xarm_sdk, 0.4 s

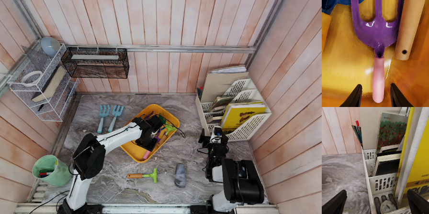R 368 -344 126, 98 -14 -15, -15 -99 1, 89. L 313 3 53, 7 -4 -100, -44 -90 1, 42. Camera -82 -72 933, 61 1 -79, 1 -100 0
right.set_servo_cartesian([367.7, -344.0, 126.3, 177.0, -81.3, -5.4])
right.set_gripper_position(850)
left.set_servo_cartesian([312.6, 3.0, 52.6, 179.6, -4.6, -26.3])
left.set_gripper_position(401)

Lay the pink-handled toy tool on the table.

right.set_servo_cartesian([367.7, -344.0, 126.5, 177.1, -81.3, -5.5])
left.set_servo_cartesian([314.6, -1.0, 18.2, 180.2, -5.7, -26.4])
left.set_gripper_position(400)
